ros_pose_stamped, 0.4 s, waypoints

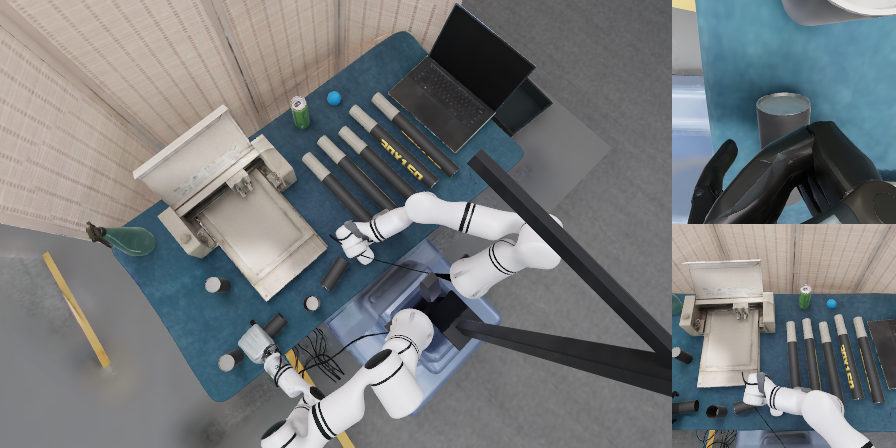R 294 -44 44, 47 36 -80, 0 -91 -41, 91, tips -29 75 133, -36 154 138, -36 83 85, -46 84 66, -63 80 59. L 244 454 50, 1 -17 -99, 100 9 0, 87, tips 9 76 133, 20 152 143, 23 80 81, 36 84 68, 53 80 60. Camera 188 199 1258, 15 -13 -98, -65 -76 0
right_pose: {position: {x: 0.2936, y: -0.0441, z: 0.0439}, orientation: {x: -0.949, y: 0.049, z: -0.238, w: 0.203}}
right_gripper: {position: 0.0905}
right_thumb: {thumb_x: -0.0294, thumb_y: 0.0753, thumb_z: 0.1326}
right_index: {index_x: -0.0356, index_y: 0.1545, index_z: 0.1380}
right_middle: {middle_x: -0.0363, middle_y: 0.0834, middle_z: 0.0847}
right_ring: {ring_x: -0.0462, ring_y: 0.0843, ring_z: 0.0660}
right_little: {little_x: -0.0630, little_y: 0.0801, little_z: 0.0587}
left_pose: {position: {x: 0.2443, y: 0.4540, z: 0.0503}, orientation: {x: 0.673, y: 0.735, z: -0.059, w: 0.063}}
left_gripper: {position: 0.0871}
left_thumb: {thumb_x: 0.0086, thumb_y: 0.0758, thumb_z: 0.1332}
left_index: {index_x: 0.0197, index_y: 0.1516, index_z: 0.1432}
left_middle: {middle_x: 0.0227, middle_y: 0.0800, middle_z: 0.0810}
left_ring: {ring_x: 0.0357, ring_y: 0.0837, ring_z: 0.0676}
left_little: {little_x: 0.0529, little_y: 0.0802, little_z: 0.0604}

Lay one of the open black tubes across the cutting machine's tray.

right_pose: {position: {x: 0.2932, y: -0.0447, z: 0.0349}, orientation: {x: -0.949, y: 0.048, z: -0.238, w: 0.202}}
right_gripper: {position: 0.0874}
right_thumb: {thumb_x: -0.0294, thumb_y: 0.0751, thumb_z: 0.1327}
right_index: {index_x: -0.0356, index_y: 0.1547, index_z: 0.1380}
left_pose: {position: {x: 0.2440, y: 0.4542, z: 0.0503}, orientation: {x: 0.672, y: 0.735, z: -0.058, w: 0.064}}
left_gripper: {position: 0.0843}
left_thumb: {thumb_x: 0.0086, thumb_y: 0.0756, thumb_z: 0.1333}
left_index: {index_x: 0.0196, index_y: 0.1518, index_z: 0.1431}
